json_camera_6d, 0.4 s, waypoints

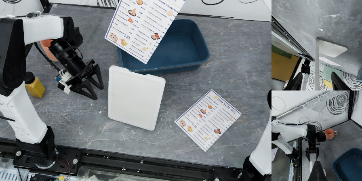R 37 -245 495, -91 5 40, 30 -57 76, 0. L -127 2 709, 56 74 37, 29 -60 75, 51. Camera 708, 0 -53 -85
{"right": {"position": [0.037, -0.245, 0.495], "rotation": [-0.266, -0.820, -0.507, 0.304, -0.570, 0.763], "gripper": 0.000}, "left": {"position": [-0.127, 0.002, 0.709], "rotation": [-0.776, 0.312, 0.549, 0.291, -0.595, 0.749], "gripper": 0.051}}

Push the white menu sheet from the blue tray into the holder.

{"right": {"position": [0.037, -0.245, 0.495], "rotation": [-0.266, -0.820, -0.507, 0.304, -0.570, 0.763], "gripper": 0.000}, "left": {"position": [-0.118, 0.001, 0.716], "rotation": [-0.775, 0.324, 0.542, 0.262, -0.616, 0.743], "gripper": 0.046}}
